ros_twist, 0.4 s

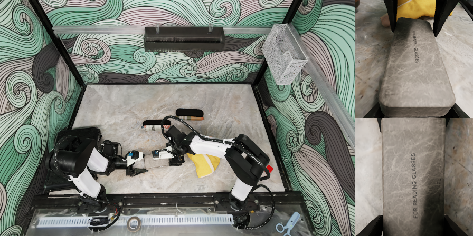R 206 0 42, 7 41 -91, 97 17 15, 68. L 189 122 12, 13 -90 -41, -99 -14 0, 68. Camera -162 -30 933, 56 -1 -83, -2 -100 1

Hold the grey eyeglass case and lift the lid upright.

right_twist: {linear: {x: -0.029, y: -0.005, z: 0.022}, angular: {x: 0.16, y: -1.00, z: 0.00}}
right_gripper: {position: 0.064}
left_twist: {linear: {x: 0.000, y: 0.000, z: 0.000}, angular: {x: -0.01, y: 0.00, z: 0.00}}
left_gripper: {position: 0.063}
